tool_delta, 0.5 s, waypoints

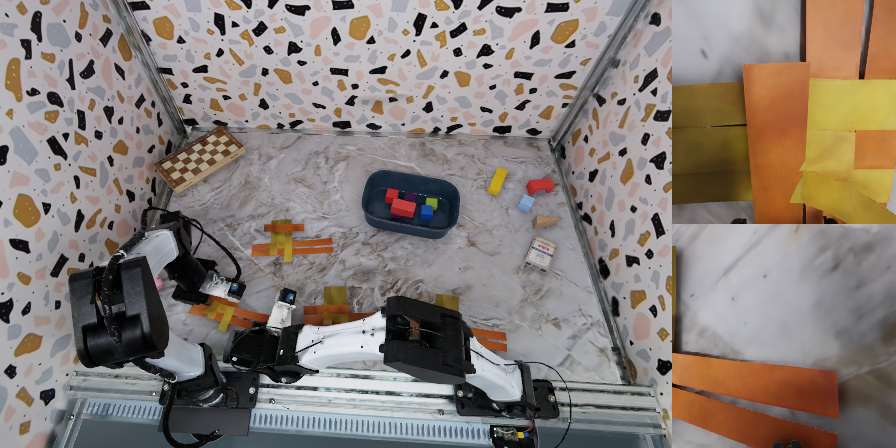R -176 878 274, -34 77 54, 88 47 -12, 0. L -316 867 358, 10 99 -3, -23 -1 -97, 30. Camera 893, -2 84 54, 100 2 0

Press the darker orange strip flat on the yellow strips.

R498509508497499499500 L531494488501516490470
